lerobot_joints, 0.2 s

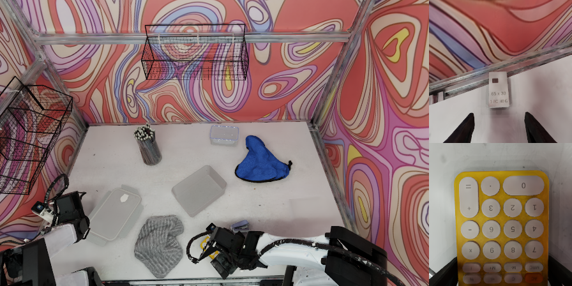R joints 65 73 26 -26 6 19, 114 -107 14, 22 22 -95, 71 -71 0, 87. L joints 18 74 19 5 -39 -36, 222 487 58, 27 75 -61, 94 -35 -1, 53. Camera -120 -67 905, 63 0 -77, -2 -100 -1
{"right_j1.pos": 65.3, "right_j2.pos": 73.2, "right_j3.pos": 26.5, "right_j4.pos": -25.7, "right_j5.pos": 6.5, "right_j6.pos": 18.7, "right_grip.pos": 96, "left_j1.pos": 17.7, "left_j2.pos": 73.7, "left_j3.pos": 18.8, "left_j4.pos": 5.4, "left_j5.pos": -39.0, "left_j6.pos": -35.6, "left_grip.pos": 58}

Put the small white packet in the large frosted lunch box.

{"right_j1.pos": 65.4, "right_j2.pos": 71.0, "right_j3.pos": 30.9, "right_j4.pos": -31.7, "right_j5.pos": 4.0, "right_j6.pos": 9.4, "right_grip.pos": 66, "left_j1.pos": 17.7, "left_j2.pos": 73.7, "left_j3.pos": 18.8, "left_j4.pos": 5.4, "left_j5.pos": -39.0, "left_j6.pos": -35.6, "left_grip.pos": 59}
